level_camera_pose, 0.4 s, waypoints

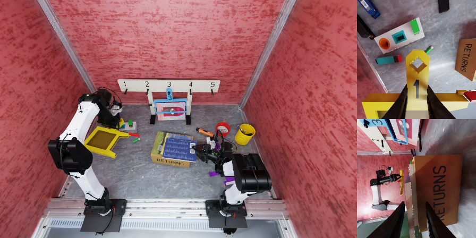R 96 773 404, -88 19 44, 16 98 -11, 37. L -358 681 495, 4 99 13, 96 0 -26, 34. Camera 881, 0 77 63, 100 0 0
R524693351412519544516598489037 L411670374504599513596500474034

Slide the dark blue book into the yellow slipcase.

R524691353413517545515599493000 L411670374504599513596500474000
